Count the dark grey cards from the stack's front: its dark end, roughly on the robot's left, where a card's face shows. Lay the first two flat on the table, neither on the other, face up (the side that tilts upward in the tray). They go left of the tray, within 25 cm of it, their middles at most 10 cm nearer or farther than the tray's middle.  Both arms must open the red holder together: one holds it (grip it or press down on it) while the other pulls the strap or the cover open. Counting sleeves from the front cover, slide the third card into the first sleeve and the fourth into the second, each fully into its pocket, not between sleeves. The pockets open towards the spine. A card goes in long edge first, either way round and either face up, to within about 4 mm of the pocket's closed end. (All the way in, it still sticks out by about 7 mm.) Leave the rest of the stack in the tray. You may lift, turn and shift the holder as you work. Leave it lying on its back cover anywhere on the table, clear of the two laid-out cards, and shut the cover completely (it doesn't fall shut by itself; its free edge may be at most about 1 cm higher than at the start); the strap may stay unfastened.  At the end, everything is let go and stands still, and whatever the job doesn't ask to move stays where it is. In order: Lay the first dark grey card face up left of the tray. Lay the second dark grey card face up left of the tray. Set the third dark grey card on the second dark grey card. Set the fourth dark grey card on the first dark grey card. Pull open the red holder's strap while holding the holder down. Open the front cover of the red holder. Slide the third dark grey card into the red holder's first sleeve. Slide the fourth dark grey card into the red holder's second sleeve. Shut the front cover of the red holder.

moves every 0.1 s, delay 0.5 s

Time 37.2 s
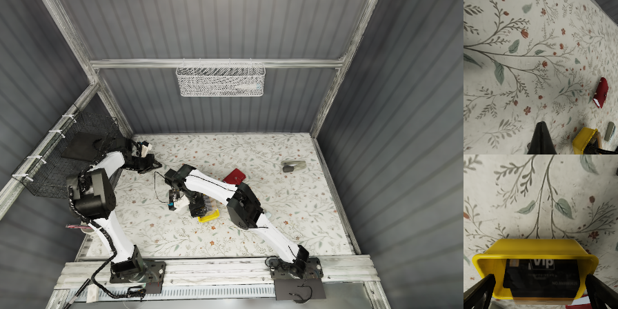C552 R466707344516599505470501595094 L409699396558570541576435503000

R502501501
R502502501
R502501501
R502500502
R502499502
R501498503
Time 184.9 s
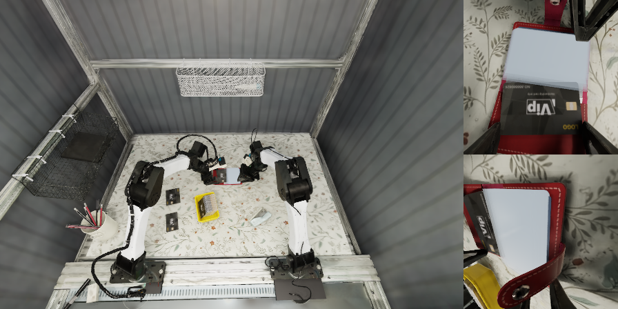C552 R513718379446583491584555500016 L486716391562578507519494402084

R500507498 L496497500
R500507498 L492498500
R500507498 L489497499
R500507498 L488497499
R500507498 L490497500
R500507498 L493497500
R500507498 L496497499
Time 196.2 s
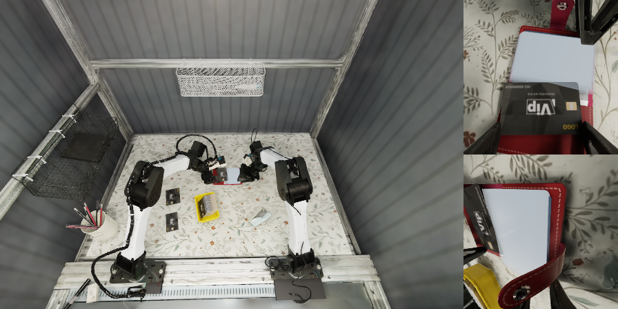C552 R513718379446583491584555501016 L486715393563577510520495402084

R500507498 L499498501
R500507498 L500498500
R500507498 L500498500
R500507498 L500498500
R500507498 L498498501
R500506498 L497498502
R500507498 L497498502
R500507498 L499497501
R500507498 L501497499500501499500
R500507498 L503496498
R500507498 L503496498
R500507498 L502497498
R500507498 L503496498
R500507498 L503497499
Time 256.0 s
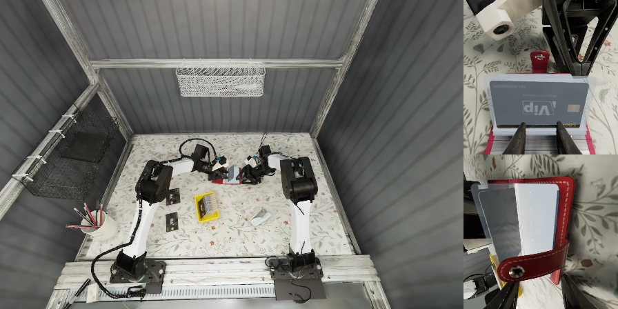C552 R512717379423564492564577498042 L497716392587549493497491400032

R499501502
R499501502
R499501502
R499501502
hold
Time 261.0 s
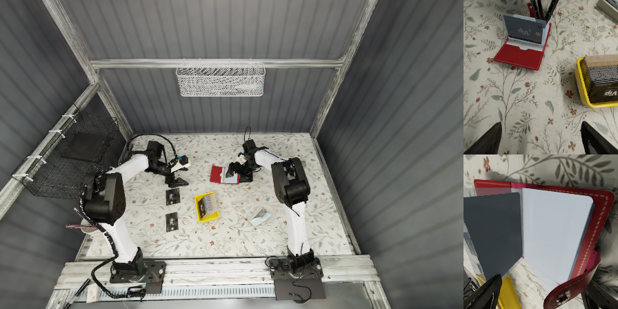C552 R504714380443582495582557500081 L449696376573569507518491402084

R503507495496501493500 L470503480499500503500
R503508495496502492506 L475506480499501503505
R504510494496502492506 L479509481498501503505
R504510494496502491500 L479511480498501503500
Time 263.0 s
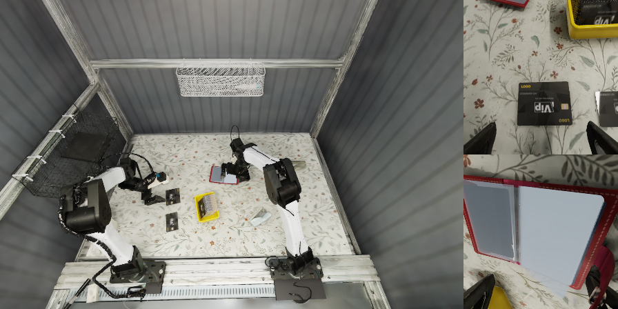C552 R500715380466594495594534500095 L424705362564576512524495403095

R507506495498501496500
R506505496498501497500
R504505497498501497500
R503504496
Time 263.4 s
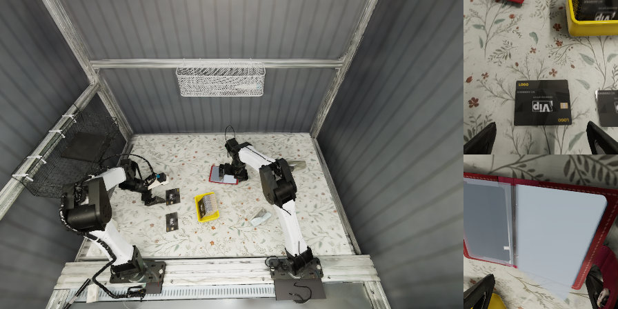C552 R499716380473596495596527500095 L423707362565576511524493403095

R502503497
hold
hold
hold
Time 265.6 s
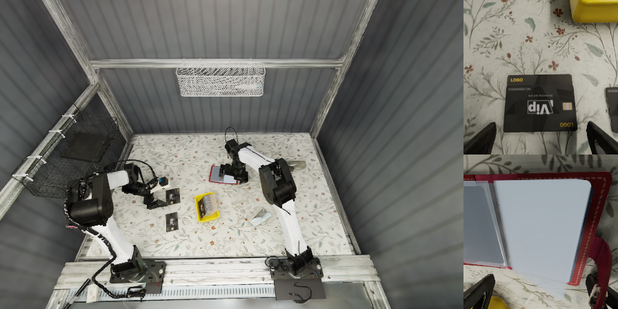C552 R500717379475596493596525490095 L423714361565576510524492403095

R493483503503499506500
R493483503504499506500
R494484503504500505500
R496486503504500504500
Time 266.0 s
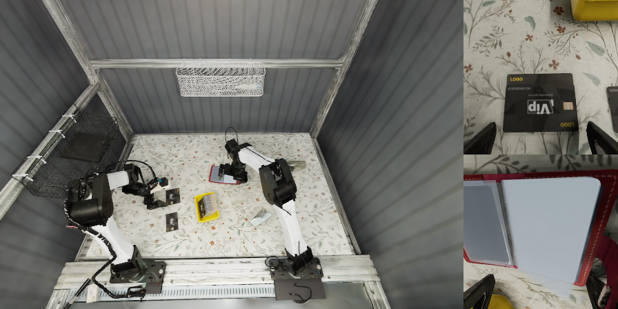C552 R499717378472596493596527489095 L423715361565576510524492403095

R498492503
hold
R501505499
R502505499
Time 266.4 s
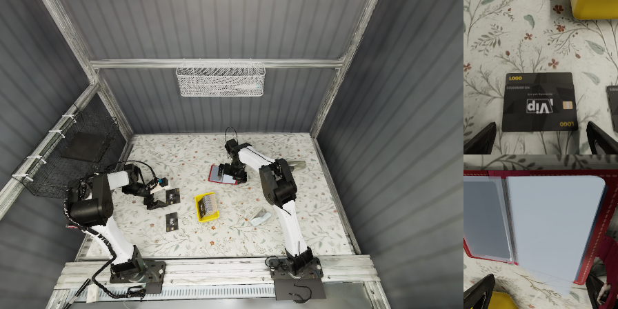C552 R497715378469595494595531489095 L423715361564576510524492403095

R502504499
R502504499
R502504500
R501503500
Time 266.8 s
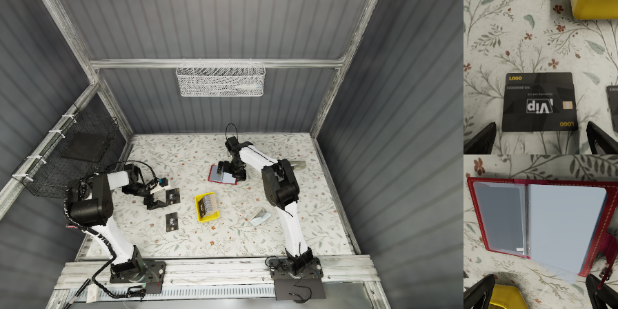C552 R496711379466594497594534491095 L423715361564576510524492403095

R501502500
R501502500
R501502500
R498503500499502499500 L500503501
R496503500499503499500 L500505502
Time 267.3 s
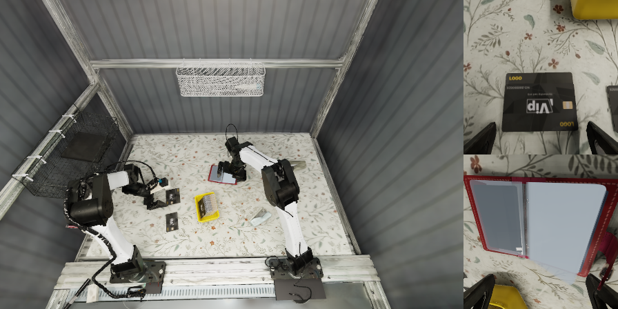C552 R496712379466594497594534490095 L423715361564576510524492403095

R496506500499503499500 L500508502501500501500
R496508500 L500510501
R497511501 L500508500500500500496
R499514501 L501505501
R500517500 L501503501500500500493
R501518499 L501502501500500500495
R500515500 L501502500500500500492
R500512500 L501502500500500500494
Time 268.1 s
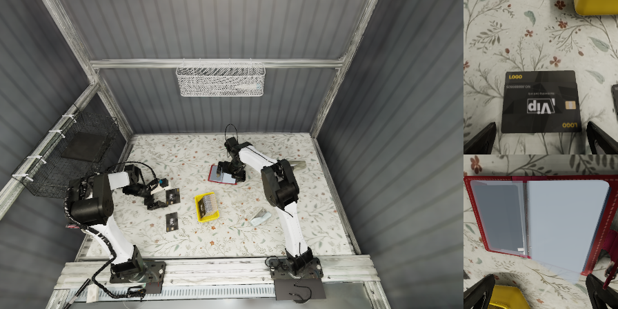C552 R496712379466594497593534488095 L423717361564576510524493403094

R500510501
R500509500
R501509499
R501509499 L500501500500500500504
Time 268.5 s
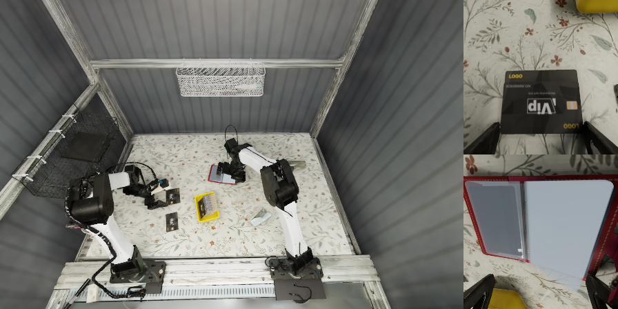C552 R495714379465594497593534488095 L423718361564576511524493403086

R501508499
R501507499
R501506499
R501506499
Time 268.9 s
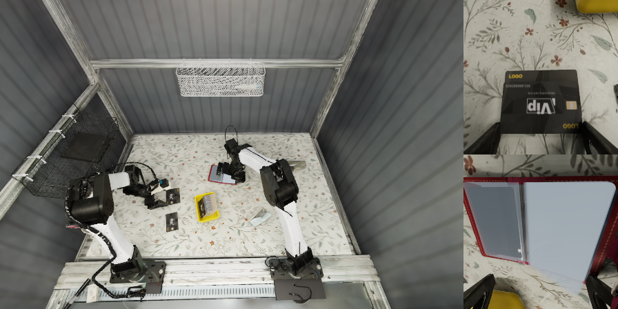C552 R495715379465594498593534488095 L423718361564576511524493403084

R501506499
R501506499
R501506499
R501506499
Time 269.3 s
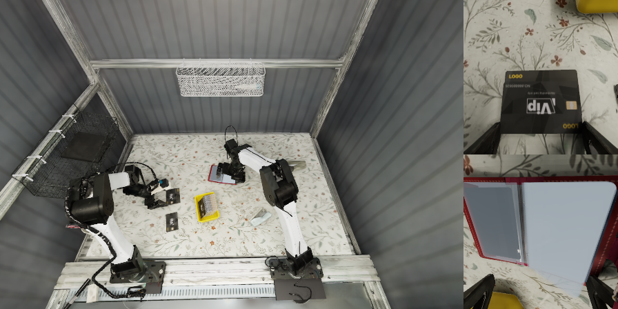C552 R495715379466594498593534488095 L423718361564576511524493403084

R501505499
R500505499
R501505499
R501505499
R501505499
R501505499
R501505499
R501505499
R501505499
R503505498500500502494 L500494500
R505505498500500506494 L500486500
R505505497500500508489 L503472506
R503504496500499510492 L506459511
R502504496499498510500 L507451515
R501504495499498511493 L516448517
R502504495499497511494 L522448516499500499500
R501504495499497509500 L520456512
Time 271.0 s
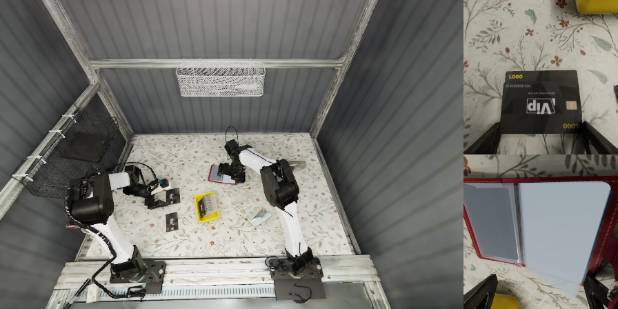C552 R496715379465594500593534487087 L423717361564576511524493403084

R500504494500497509492 L526465513499502499500
R502505494500497508494 L531474514498503499500
R502505494501497508500 L536479517498505499500
R502505495500497508492 L538485520498505499500
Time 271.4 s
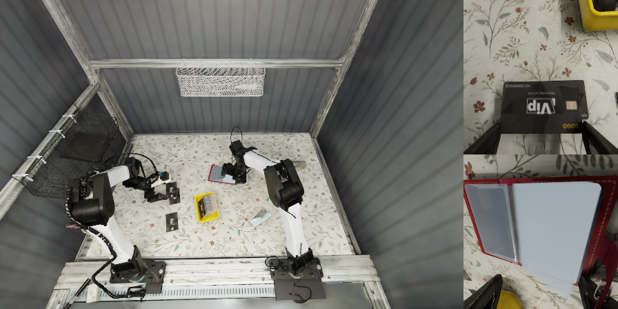C552 R498715379456590501589543486075 L426708368563577511523495403084

R504505495500497508494 L537488519497504500500
R503505494500496508500 L537487519498504500500
R503506495501496505488 L538485520499505500500
R504508495501496501494 L538485521499505500500
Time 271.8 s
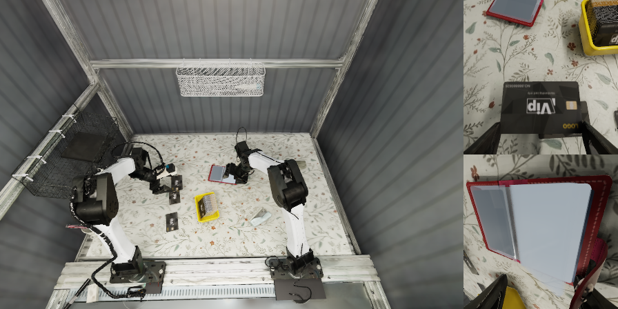C552 R499715379450587501586550485068 L433702373563577508519496402084

R503508496501497500493 L538486520498505500500
R503508497501497499488 L538486519498505500500
R504509497500497498494 L538486518498505500500
R503508498501497498494 L537485517498505500500
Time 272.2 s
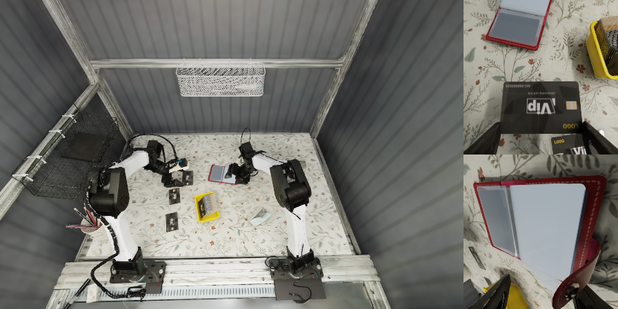C552 R501715379443582502581557485056 L447702381563578502510495401084

R504509499501497498488 L538487516498505500500
R506510499500497497494 L536489513497505500500
R505509500501497497492 L532490509497504500500
R505509500501497497488 L524495502496502500500
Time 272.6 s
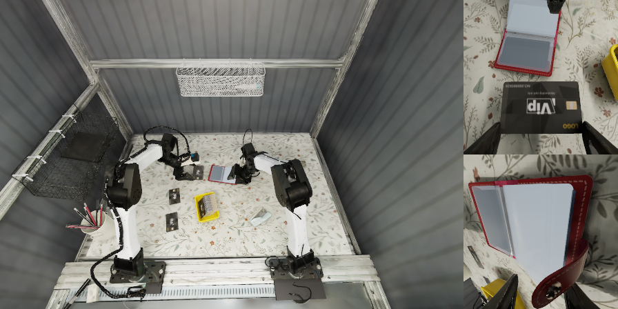C552 R502716379443582501581557485044 L458703389562579499503496400084

R506510501501497497488 L516499496496500500500
R504509501501497497492 L511499494
R504508502501498497495 L510498496
R503508502501498497500 L508495497
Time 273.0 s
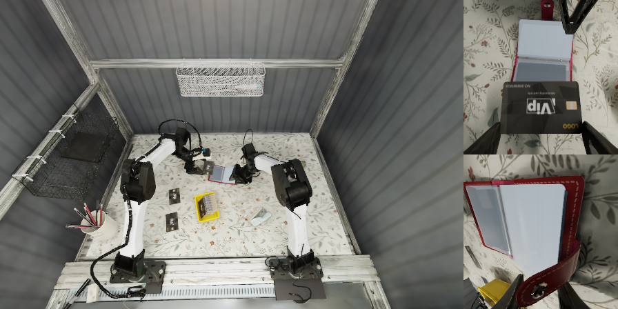C552 R503717379443582501581556486032 L470704396561579495496497400084

R502507502502498498500 L508496498
R502507502502498498500 L507496498
R502507502502498498500 L507497499
R502507502502498498500 L507498498
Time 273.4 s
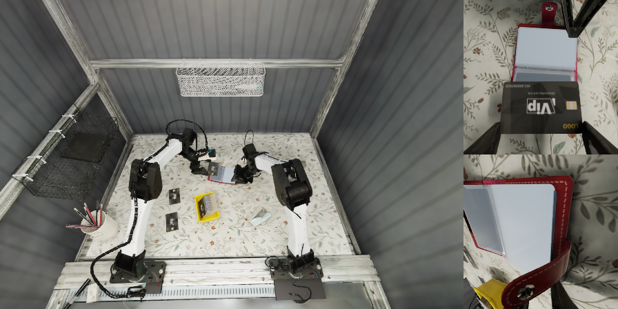C552 R505718378444583500582555485018 L475707397560579492495494400084

R502507502502498498500 L507498498
R502507502502498498500 L507496498
R502507502502498498500 L506493499
R502507502502498498500 L506490499
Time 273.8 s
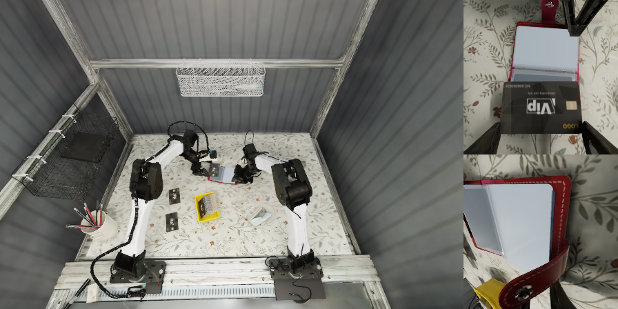C552 R505718378444583500582555485016 L476710396560579492495493400084

R502507502502498498500 L505489499
R502507502502498498500 L505489498
R502507502502498498500 L505489498
R502507502502498498500 L505489498
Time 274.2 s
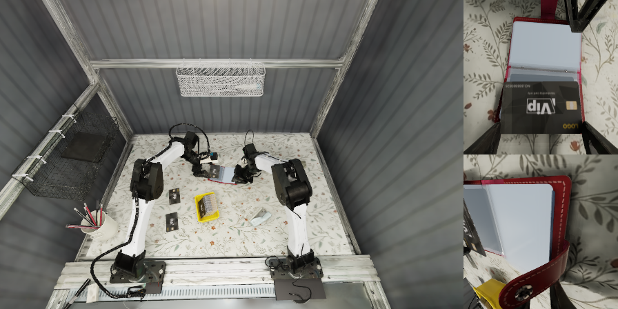C552 R505718378444583500582555485016 L476712396560579492495493400084

R502507502502498498500 L503489499
R502507502502498498500 L502490500
R502507502502498498500 L501490501
R502507502502498498500 L501490501
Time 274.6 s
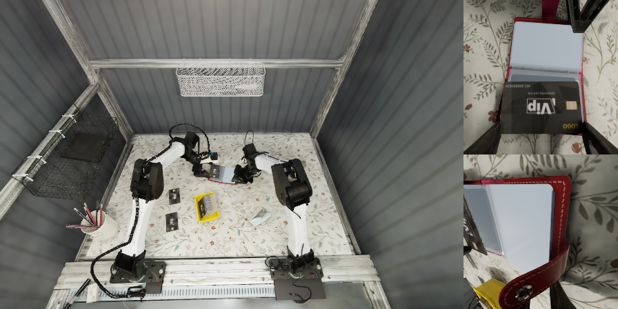C552 R505718378444583500582555485016 L476712396560579492495493400084

R502507502502498498500 L501491501
R502507502502498498500 L501492501
R502507502502498498500 L501492501
R502507502502498498500 L501492501
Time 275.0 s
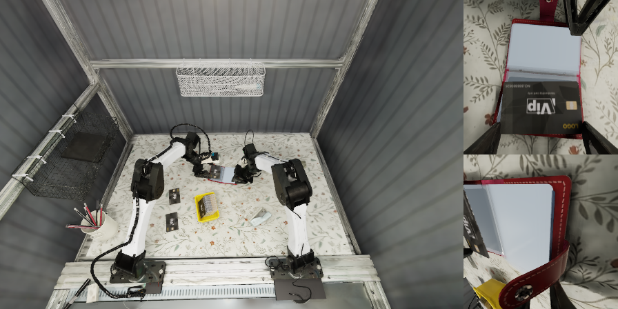C552 R505718378444583500582555485016 L477712396560579491496492400084

R502507502502498498500 L501492502
R502507502502498498500 L501493501
R502507502502498498500 L501495501
R502507502502498498500 L500497501
R502507502502498498500
R502507502502498498500 L500502500
R502507502502498498500 L499502500
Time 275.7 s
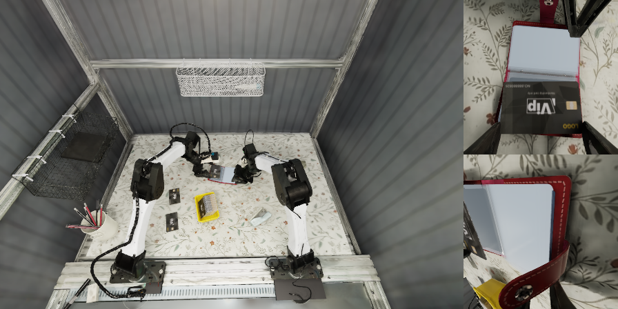C552 R505718378444583500582555486016 L477711396560579491496492400084

R502507502502498498500 L499502500
R502507502502498498500 L500502500
R502507502502498498500 L500502500
R502507502502498498500 L499502500
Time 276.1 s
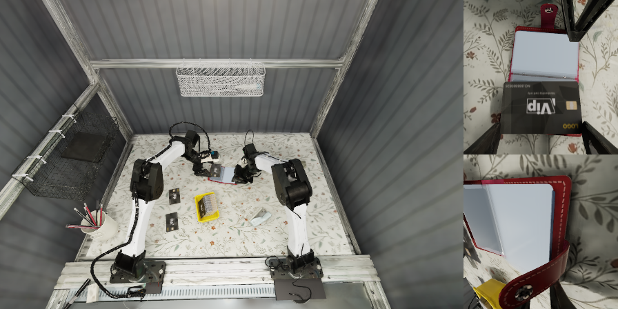C552 R505718378444583500582555486016 L478710396561579492496493400084

R502507502502498498500 L500502500
R502507502502498498500
R502507502502498498500 L500506500500497501500
R502507502502498498500 L500509499500495501500
R502507502502498498500 L500512499500493502500
R502507502502498498500 L501508501501493502500
R502507502502498498500 L503505504503495502500
R502507502502498498500 L504505505504497502500
R502507502502498498500 L503506504504498502500
R502507502502498498500 L501506503503498503500
R502507502502498498500 L500504502502499503500
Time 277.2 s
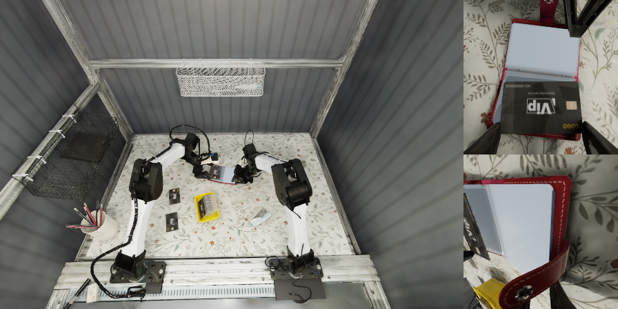C552 R505718378444583500582555486016 L477713395561579492500490400084

R502507502502498498500 L499502502503499503500
R502507502502498498500 L499502502502499503500
R502507502502498498500 L499502502502499503500
R502507502502498498500 L499501502502499503500
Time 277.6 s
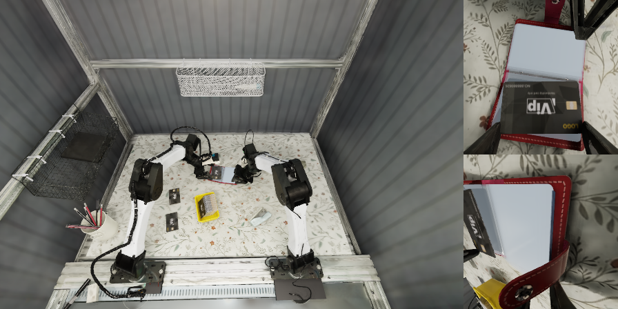C552 R505718378444583500582555486016 L478714395562578494502491400084

R502507502502498498500 L499501501502500503500
R502507502502498498500
R502507502502498498500
R502507502502498498500
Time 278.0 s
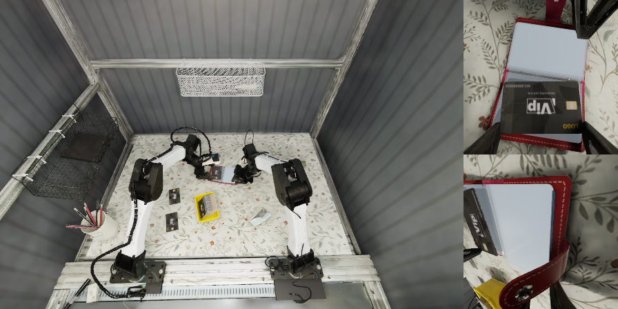C552 R505718378444583500582555486016 L478715395562578495503491400084

R502507502502498498500
R502507502502498498500
R502507502502498498500
R502507502502498498500 L503500500
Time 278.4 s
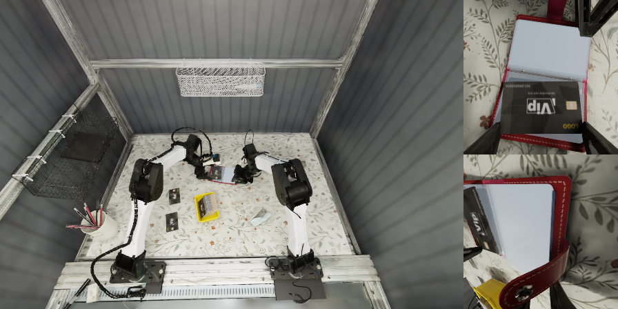C552 R505718378444583500582555486016 L478715396560580496503493400084

R502507502502498498500 L505501499
R502507502502498498500 L507501499
R502507502502498498500 L508501499
R502507502502498498500 L508501499
R502507502502498498500 L507501500
R502507502502498498500 L507501500
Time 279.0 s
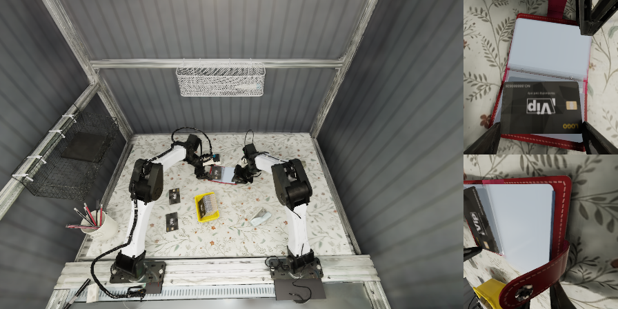C552 R505718378444583500582555486016 L478715396560580496503493400084

R502507502502498498500 L507501500
R502507502502498498500 L508501501
R502507502502498498500 L508501501
R502507502502498498500 L506501502
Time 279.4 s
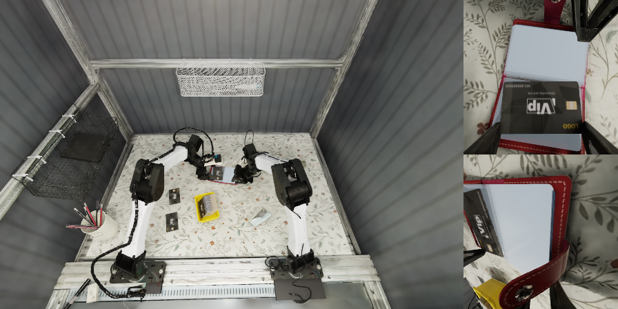C552 R505718378444583500582555486016 L481715395560580496502494400084

R502507502502498498500 L503501503
R502507502502498498500 L502501503
R502507502502498498500 L501501504
R502507502502498498500 L501501504
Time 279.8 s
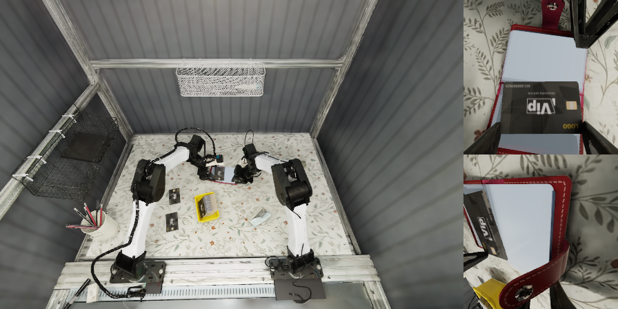C552 R505718378444583500582555486016 L483715394560580496502493400084

R502507502502498498500 L501501503
R502507502502498498500 L501501503
R502507502502498498500 L501502502
R502507502502498498500 L501502501
R502507502502498498500 L501503500
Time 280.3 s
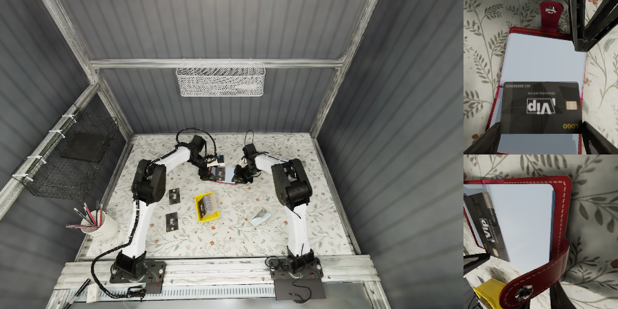C552 R505718378444583500582555486016 L483715394559580496502493400084

R502507502502498498500 L501504499
R502507502501498498500 L501504499
R502507502501498498500 L501504499
R502507502501498498500 L502504498
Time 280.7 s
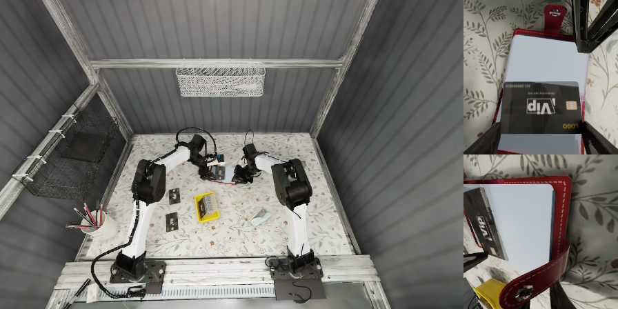C552 R505718378444583500582555486016 L484714395559580497503494400084

R502507502502498498500 L502504496499501499500
R502507502502498498500 L503503495
R502507502502498498500 L504503494499503498500
R502507502502498498500 L505504494499505498500
R502507502502498498500 L507504495499507498500
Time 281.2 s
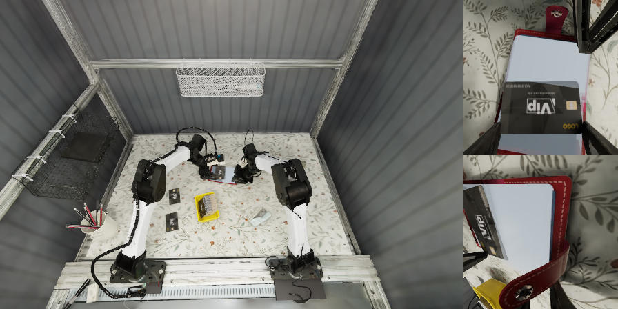C552 R505718378445583499582555486016 L484714395559580497503495400084

R502507502502498498500 L508504495499508498500
R502507502502498498500 L508503495498509498500
R501507502502498498500 L508502494499509498500
R501506502502498498500 L508501494499510498500
R501506502502498498500 L509501492498509497500
R500506502502498498500 L511502491498509497500
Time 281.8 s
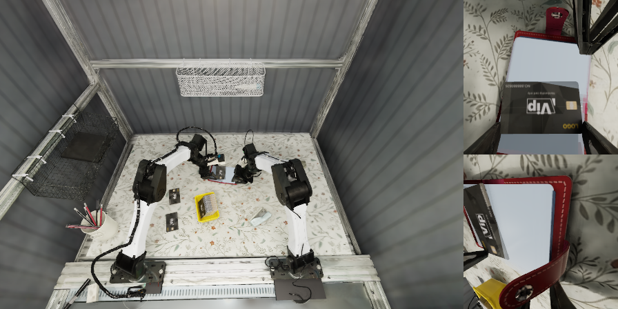C552 R505718378445583499582555486016 L485715396560580496500495400084

R501506502502498498500 L513502490498508497500
R501506502502498498500 L515502489498508496500
R501506502502498498500 L515503488498507496500
R500506502502498498500 L517503488498507496500
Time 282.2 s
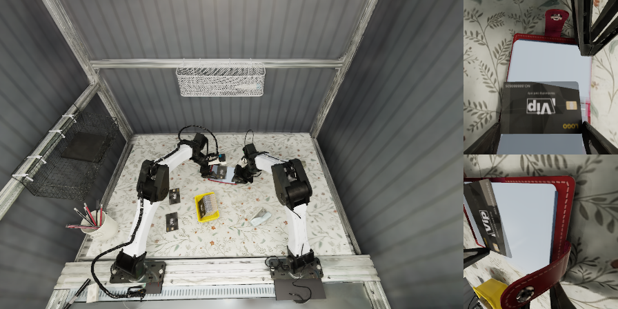C552 R505718378445583499582555486016 L486715397560580493496495400084

R500506502502498498500 L519503487498507496500
R501506502502498498500 L519503487498507496500
R500506502502498498500 L517503486498507496500
R500506502502498498500 L516503486497506496500
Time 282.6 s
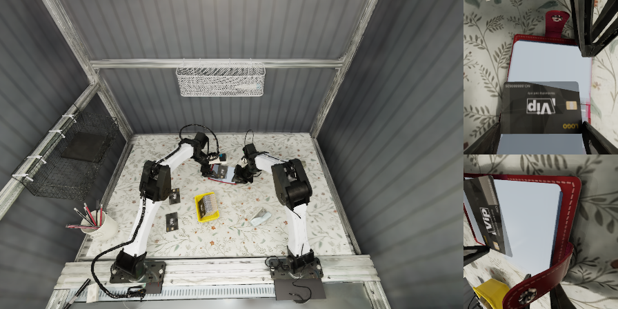C552 R505718378445583499582555486016 L487715397560580492493495400084

R500506502502498498500 L516503486497506496500
R500506502502498498500 L516503485497506496500
R500506502502498498500 L515503485497506496500
R501506502502498498500 L514503486497506497500
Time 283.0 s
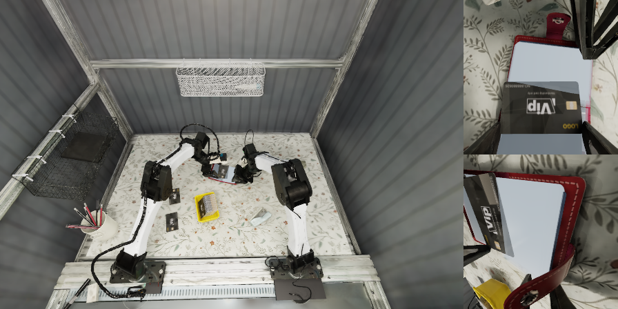C552 R505718378445583499582555486016 L488715398560580491492495400084

R500506502502498498500 L512503486497505497500
R500506502502498498500 L510503486497504498500
R500506502502498498500 L507503486496503499500
R500506502502498498500 L503503488496502500500
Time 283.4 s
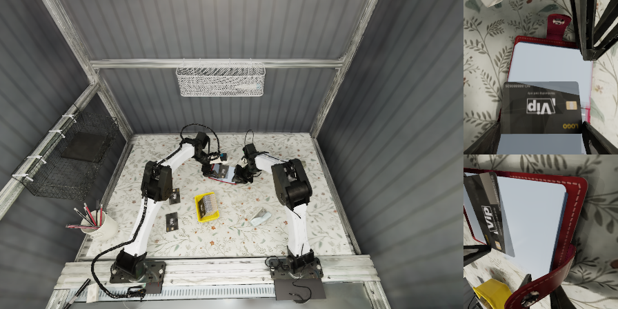C552 R505718378445583499582555486016 L488715398560579491491495400084

R500506502502498498500 L499503489495502501500
R500506502502498498500 L498503489495501501500
R500506502502498498500 L498503490495501501500
R500506502502498498500 L498503490495501501500
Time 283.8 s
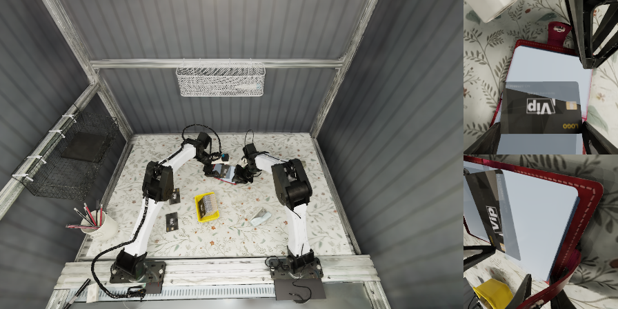C552 R505718378445583499582555486016 L492715397563577491488498401084

R500506502502498498500 L498503491496500501500
R500506502502498498500 L496502497
R500506502502498498500 L496501502
R500506502502498498500 L496500503
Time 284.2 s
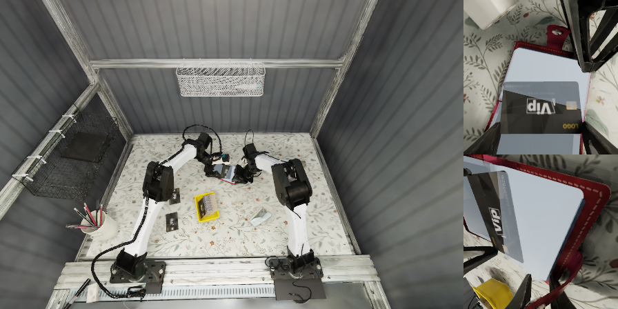C552 R505718378445583499582555486016 L492715397563577490487498401084

R500506502502498498500 L496500503500498503500
R500506502502498498500 L496500503500498503500
R500506502502498498500 L496500503500498503500
R500506502502498498500 L496500503500498503500
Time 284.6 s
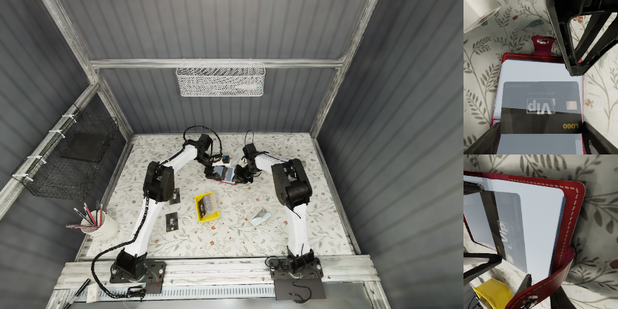C552 R505718378445583499582555486016 L492715394564576486485495401084

R500506502502498498500 L496500503501498503500
R500506502502499498500 L496500503501498502500
R500506502502499498500 L496501504
R500506502502499498500 L496500504
R500506501502499498500 L497500504
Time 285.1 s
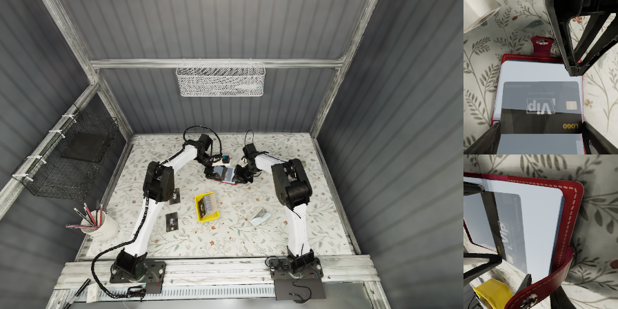C552 R505718378444583499582555486016 L492715394564576486485494401084

R500506502502498498500 L497500504
R500506501502498498500 L497500504
R500506501 L497500504
R500506501502499498500 L499500504502501501500
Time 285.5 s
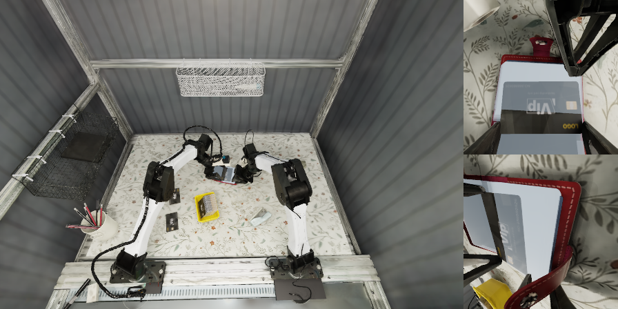C552 R505718378444583499582555486016 L492715394563576485486493401084

R500506501502499498500 L501500504502503501500
R500506501 L502499504502505501500
R500506501 L504500504502506500500
R500506501 L505501504501505499500
R500506501 L506501503501504498500
R500506501 L506501502501502498500
R500506501 L507502502
